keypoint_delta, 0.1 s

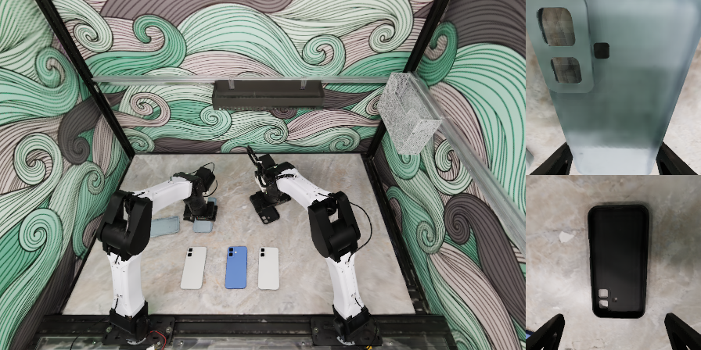R 17 813 537, -14 97 18, 90 5 44, 92. L -232 861 500, -1 100 5, 100 1 -3, 74. Camera 885, 0 76 65, 100 0 0

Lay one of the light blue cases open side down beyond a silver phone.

R502502503505504511514492513 L491515486485500476510500472
